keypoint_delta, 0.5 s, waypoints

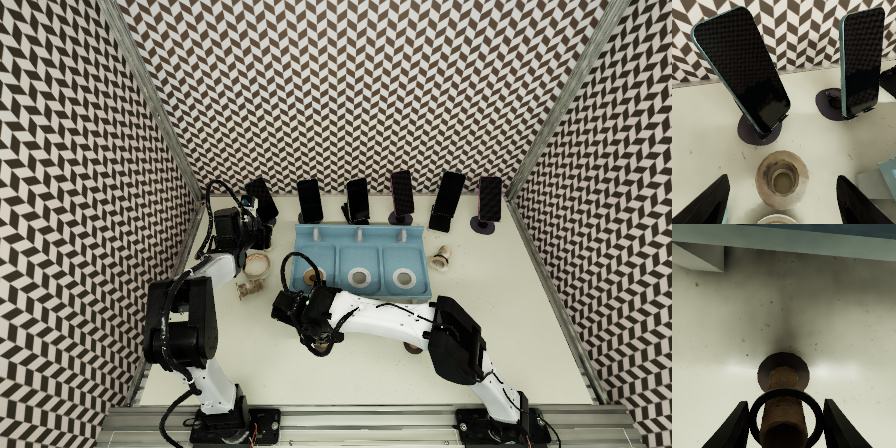R -40 826 315, 0 97 25, 100 -1 7, 48. L -237 757 606, 16 52 84, 98 0 -19, 73. Camera 892, -1 78 63, 100 1 0

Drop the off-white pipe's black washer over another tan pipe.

R500500500486500499515499501 L500500500504499500495499502
